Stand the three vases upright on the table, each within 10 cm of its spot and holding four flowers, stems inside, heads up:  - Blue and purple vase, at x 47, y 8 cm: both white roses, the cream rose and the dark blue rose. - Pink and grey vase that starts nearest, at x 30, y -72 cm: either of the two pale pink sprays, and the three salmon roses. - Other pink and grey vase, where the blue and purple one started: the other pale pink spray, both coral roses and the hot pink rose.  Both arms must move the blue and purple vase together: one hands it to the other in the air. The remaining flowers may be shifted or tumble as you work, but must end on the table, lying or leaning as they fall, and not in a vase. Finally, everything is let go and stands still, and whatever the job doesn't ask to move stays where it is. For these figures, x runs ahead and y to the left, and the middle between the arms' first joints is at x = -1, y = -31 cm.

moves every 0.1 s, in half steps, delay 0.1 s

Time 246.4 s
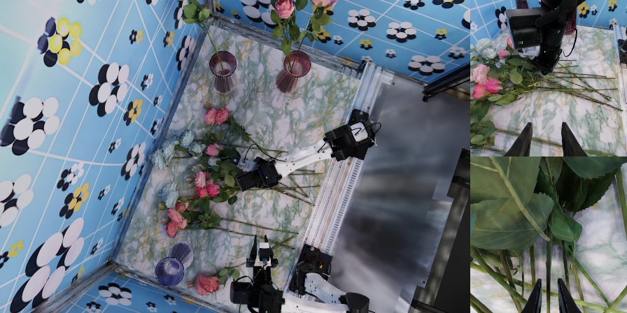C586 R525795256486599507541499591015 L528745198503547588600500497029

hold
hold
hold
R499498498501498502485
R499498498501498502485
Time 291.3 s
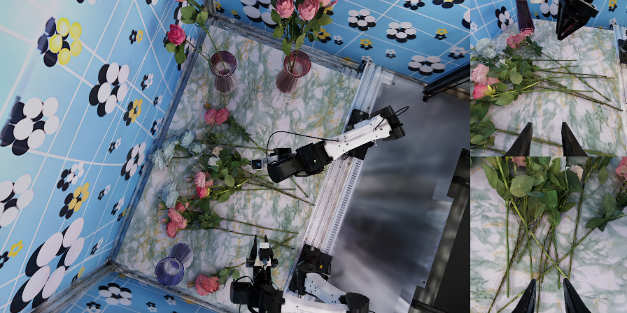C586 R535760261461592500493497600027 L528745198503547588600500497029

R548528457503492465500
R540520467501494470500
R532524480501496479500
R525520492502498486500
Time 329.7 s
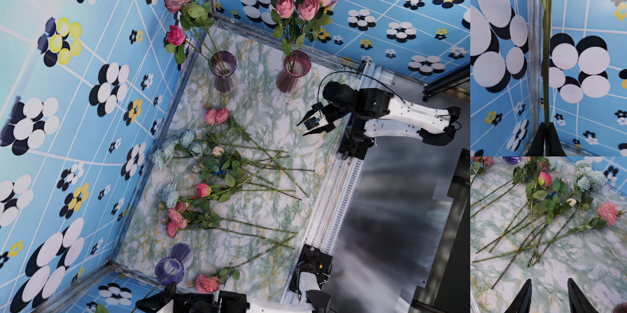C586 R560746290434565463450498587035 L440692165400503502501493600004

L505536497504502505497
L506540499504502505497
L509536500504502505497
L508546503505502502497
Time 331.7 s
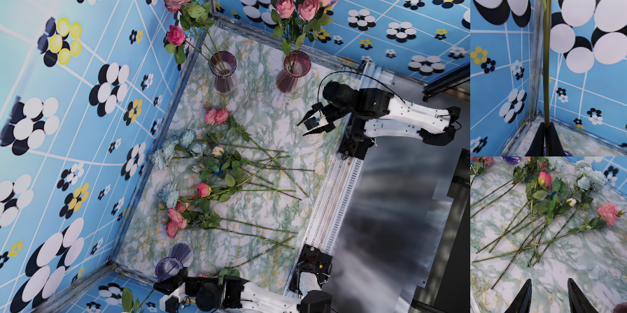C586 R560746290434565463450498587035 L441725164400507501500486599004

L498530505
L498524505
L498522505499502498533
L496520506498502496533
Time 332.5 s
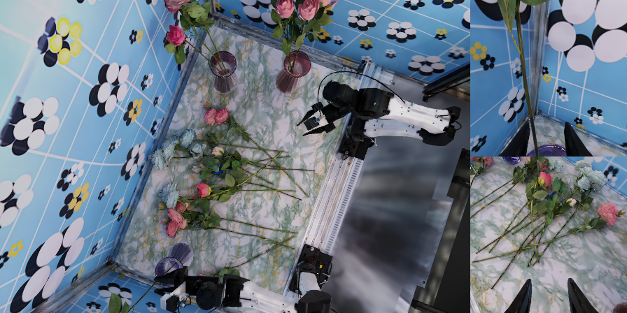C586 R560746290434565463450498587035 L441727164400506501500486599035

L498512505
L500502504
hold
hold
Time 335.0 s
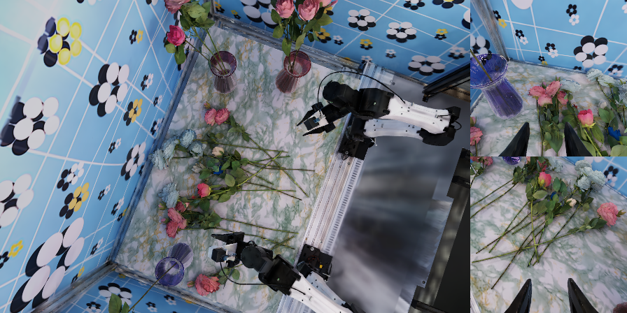C586 R560746290434565463450498587035 L486733198413546519519495598035

L562524537484496468500
L560530536484496468500
L558534536486494467500
L557532535486494467500
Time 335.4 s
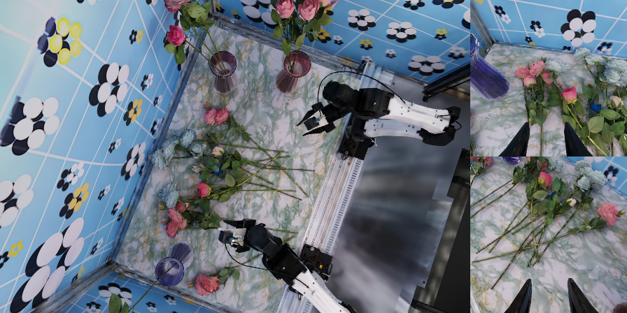C586 R560746290434565463450498587035 L495737210422560521523496597035

L554532538489494468500
L553532536489494468496
L554532538489494468500
L554532543489496468500
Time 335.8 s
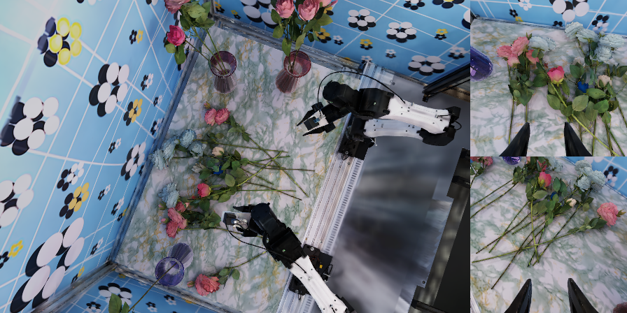C586 R560746290434565463450498587035 L503743220434572519524496597033

L558532545491498467500
L558534545491498467500
L559534545491498464500
L558532547491500464495
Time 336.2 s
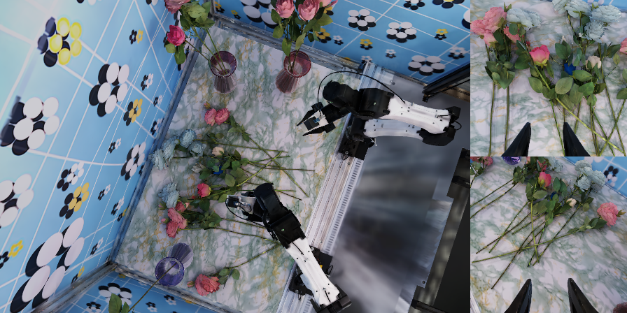C586 R560746290434565463450498587035 L509748230445581518524495597032

L560532546490500465495
L560532546490500465500
L562534545490502465500
L561534544490502465500
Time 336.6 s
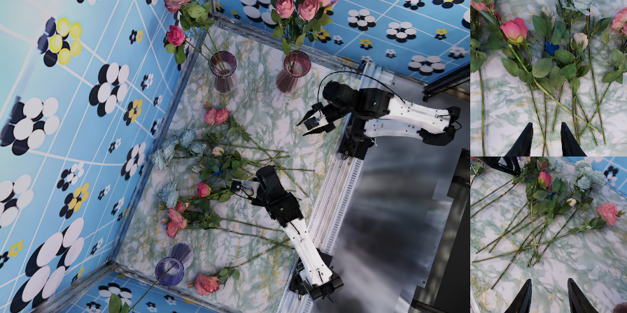C586 R560746290434565463450498587035 L517755244461590518525491596028

L561534544487502464500
L558538541488502466495
L551540533488502470495
L544538517488502475500
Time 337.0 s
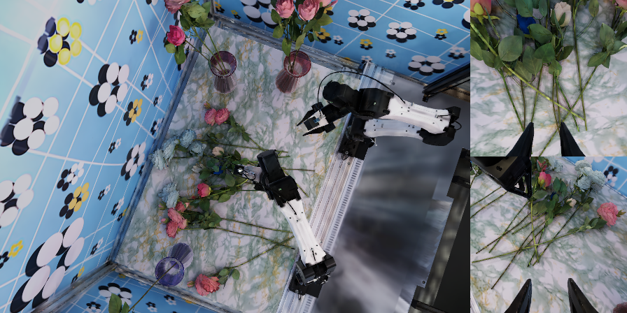C586 R560746290434565463450498587035 L524762255476595518526488596025

L529534506489500483500
L519530498490500489500
L510528493492500493500
L507528492491500495500
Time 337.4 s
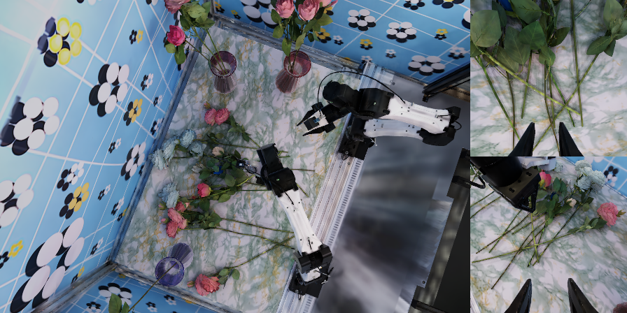C586 R560746290434565463450498587035 L528768259485597517526487596024

L506526490491500495500
L505528487490500498500
L504526485490500498500
L502526486490500498500
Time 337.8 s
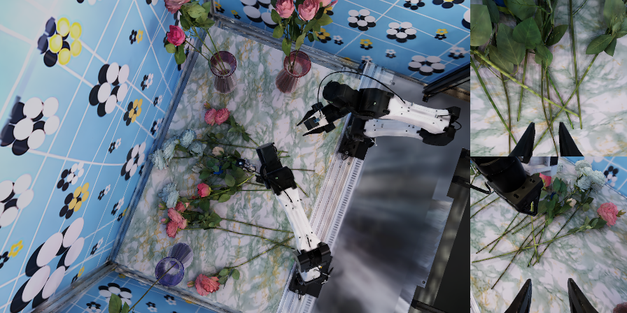C586 R560746290434565463450498587035 L528771260486598517526487596024

L500524487491500500500
L500526487491500500500
L501522484490500498500
L501514484490500498500
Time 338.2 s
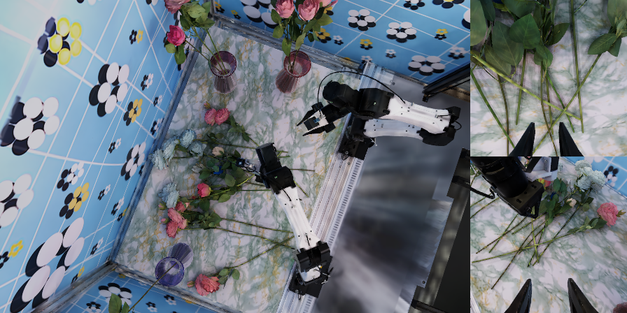C586 R560746290434565463450498587035 L528773260486597518526486596024

L500510482490500498500
L502508481488500499500
L502508481488500499500
L502508481488500499500
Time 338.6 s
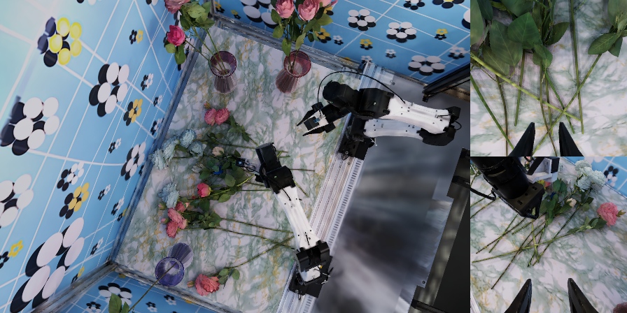C586 R560746290434565463450498587035 L528774260487597518526486596024

L500506482491500500500
L500500487494500501500
L500496491
L499496494
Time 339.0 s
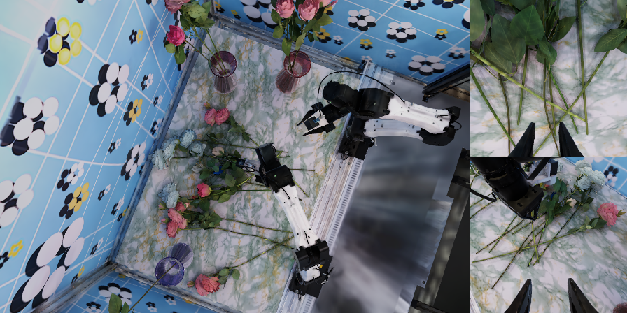C586 R560746290434565463450498587035 L529775259488598515526489596024

L496496497
L496494500
L496494502
L498496501
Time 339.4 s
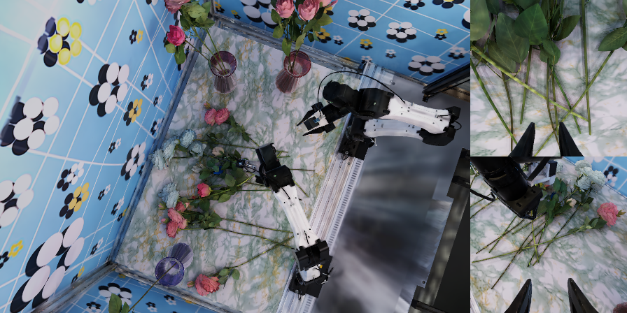C586 R560746290434565463450498587035 L529775258487598513525490596024

L499496503
L499496503
L499496503
L499496503
L499496503
L499496503
L501496502
L501496502
hold
L496510502500500500491
L495522504500502500491
L494542505500504500495
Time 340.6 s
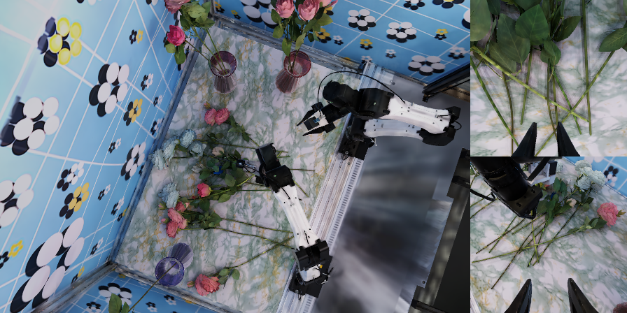C586 R560746290434565463450498587035 L528775258487598513525490596018

L493562508
L493576503497506499500
L492578506
L489578505
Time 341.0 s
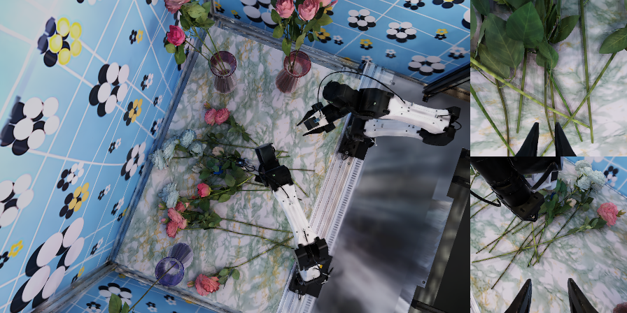C586 R560746290434565463450498587035 L528780259486598515527489596016

L489574505
L492560502
L493554499
L495552498
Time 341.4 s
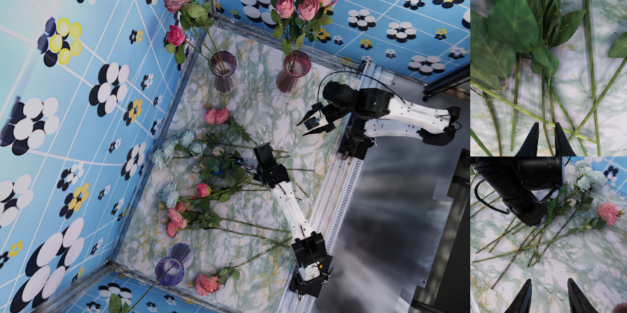C586 R560746290434565463450498587035 L527786261486598515528489595016

L496550495494500496500
L497552493494500496500
L497552490494500496500
L497550490494500496500
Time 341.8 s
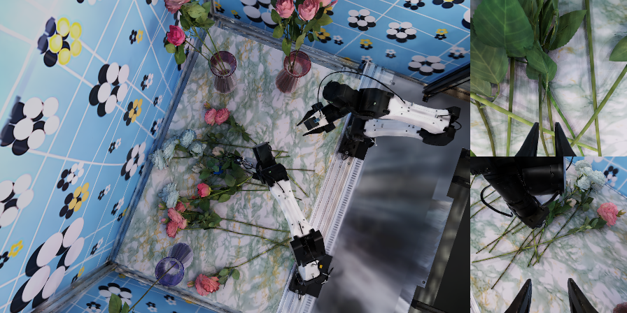C586 R560746290434565463450498587035 L526789262486598516528488595016

L497546490494500496500
L497548490494500496500
L499548489494500496500
L498546487493500495500
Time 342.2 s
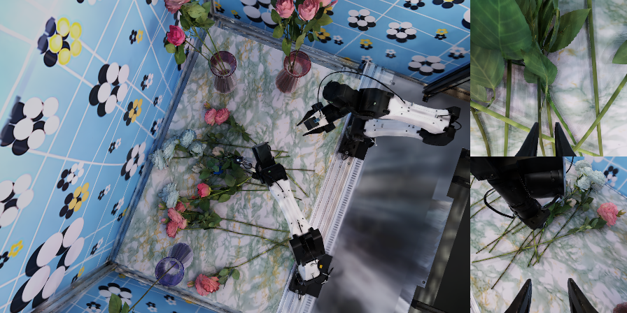C586 R560746290434565463450498587035 L526791262485598517528488595016

L500542487493500495500
L500538487493502495500
L501534488494502496500
L503534488494502496500
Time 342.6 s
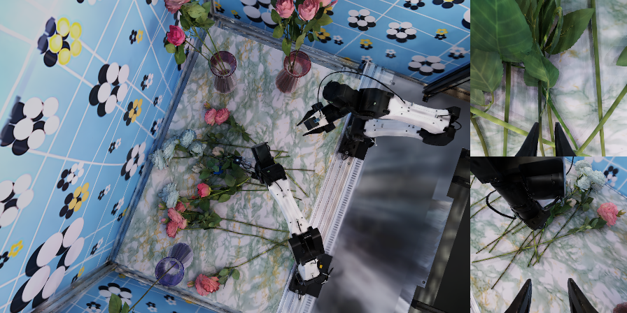C586 R560746290434565463450498587035 L525792262485598517528488595016

L503534488493500495500
L503530488493500495500
L503520492
L503508496
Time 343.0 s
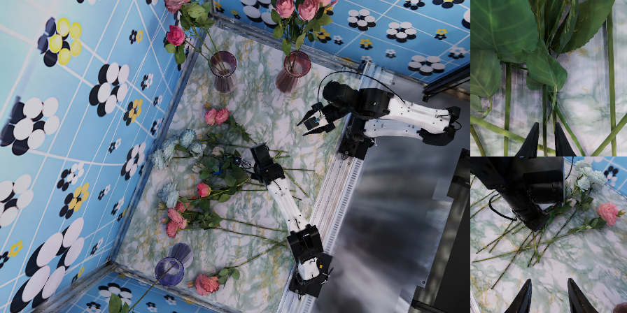C586 R560746290434565463450498587035 L525796261487598514528490595016

L504500500
L504498503
hold
hold
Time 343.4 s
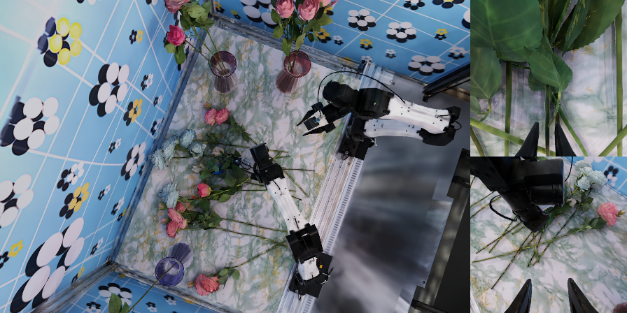C586 R560746290434565463450498587035 L526797261488598513528491595016

L501498502500500500485
L500498500501500502485
hold
hold
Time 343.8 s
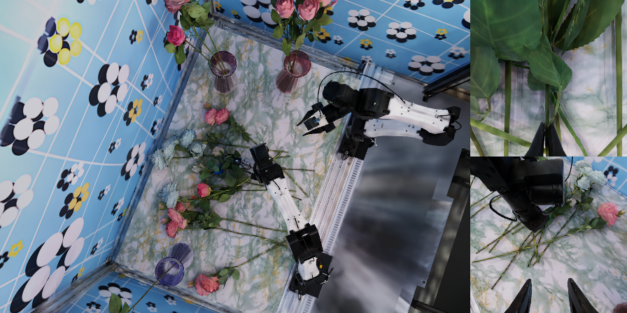C586 R560746290434565463450498587035 L526797261488598513528490595004

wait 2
L500486500
L500476500500500504497
L498456501502500508497
L497438499503498512497
L493410499506498517497
L492386502510498524497
L489366501513496531497
L487356500516494537497
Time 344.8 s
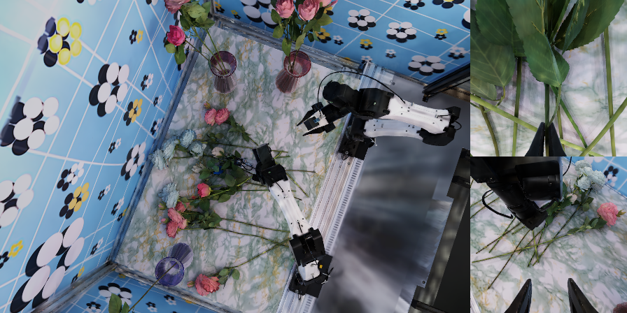C586 R560746290434565463450498587035 L526792260484598513529492595004

L485352496515494540497
L481354494514492542497
L480352490510492544497
L479350484509492547497
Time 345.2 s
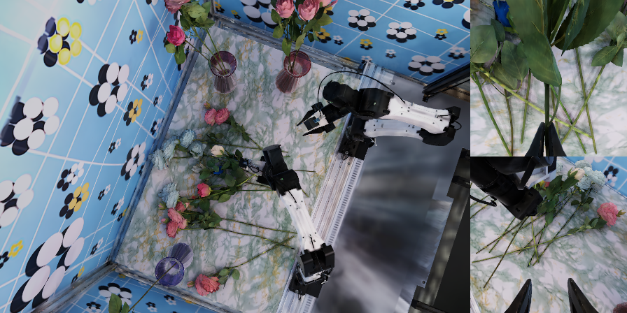C586 R560746290434565463450498587035 L526773259467593519531492595004

L479346479507492550497
L478342473505492551497
L479354475503492547497
L479370475502494541497
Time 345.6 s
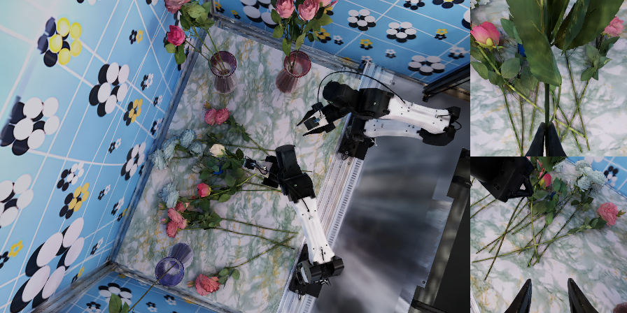C586 R560746290434565463450498587035 L525755258449584520531496595004

L483408475501494530497
L487436477502496521497
L491452482503496514497
L494456487503498512497
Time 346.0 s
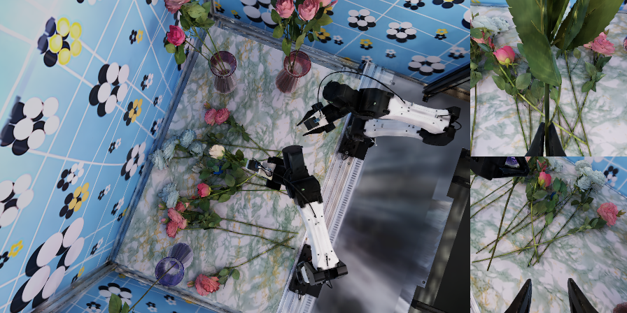C586 R560746290434565463450498587035 L523746257439577519530500595004

L495458489503498510497
L496458491504498509497
L497462495506498508497
L498470496505500506497
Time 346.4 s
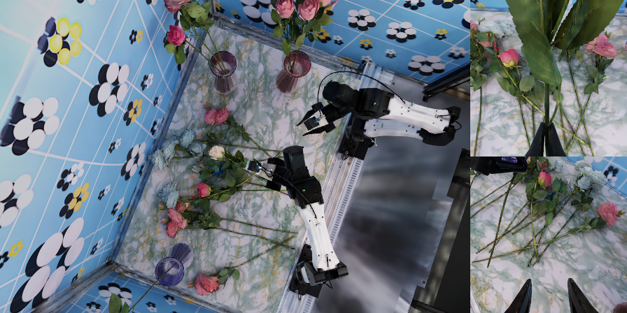C586 R560746290434565463450498587035 L522744256437576518529501596004

L499482498
L499496503
L499504503
L501508502
